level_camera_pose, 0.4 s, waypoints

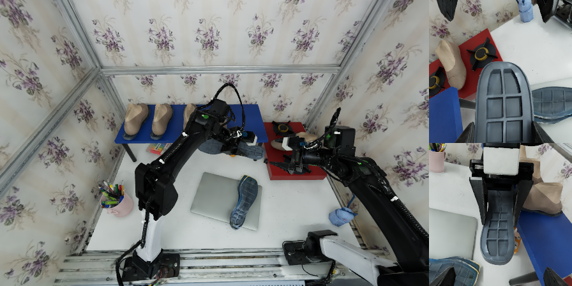R 221 484 369, -82 37 44, 29 -39 87, 82. L 127 526 415, 81 58 -6, -32 34 -88, 52. Camera 789, 1 76 65, 100 -1 0
R555621342418537544529461587082 L532631354581558494468534412052

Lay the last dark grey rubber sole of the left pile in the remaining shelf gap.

R555621342418537544529461587081 L532629353583556493468536413011
